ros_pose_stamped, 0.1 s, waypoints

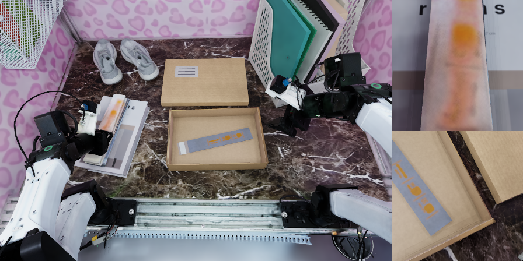R 249 -190 162, 37 59 -72, 91 -40 14, 89. L 224 326 76, 67 -12 -73, -18 -98 -1, 42. Camera -119 1 713, 49 5 -87, 2 -100 -4
right_pose: {position: {x: 0.2494, y: -0.1900, z: 0.1618}, orientation: {x: -0.762, y: -0.526, z: -0.346, w: 0.149}}
right_gripper: {position: 0.0885}
left_pose: {position: {x: 0.2235, y: 0.3256, z: 0.0756}, orientation: {x: 0.927, y: -0.083, z: 0.365, w: 0.030}}
left_gripper: {position: 0.0419}

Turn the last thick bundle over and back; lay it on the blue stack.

right_pose: {position: {x: 0.2499, y: -0.1909, z: 0.1618}, orientation: {x: -0.761, y: -0.527, z: -0.348, w: 0.149}}
right_gripper: {position: 0.0889}
left_pose: {position: {x: 0.2227, y: 0.3233, z: 0.0751}, orientation: {x: 0.927, y: -0.085, z: 0.363, w: 0.034}}
left_gripper: {position: 0.0319}
